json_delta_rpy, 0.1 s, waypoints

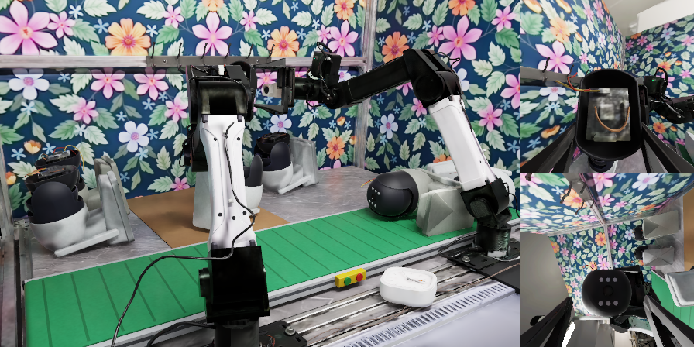R 513 -45 330, 28 96 7, -14 12 -98, 95. L 494 27 314, 47 -76 44, -87 -49 7, 73. Camera -436 544 411, 81 -51 -27, -53 -85 1

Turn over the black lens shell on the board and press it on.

{"right": {"position": {"x": -1.6, "y": 7.7, "z": 12.7}, "rotation": {"roll": 2.3, "pitch": 0.7, "yaw": 1.8}, "grip": 1.00}, "left": {"position": {"x": -3.8, "y": 3.5, "z": 11.1}, "rotation": {"roll": -2.2, "pitch": -1.9, "yaw": 0.9}, "grip": 0.69}}
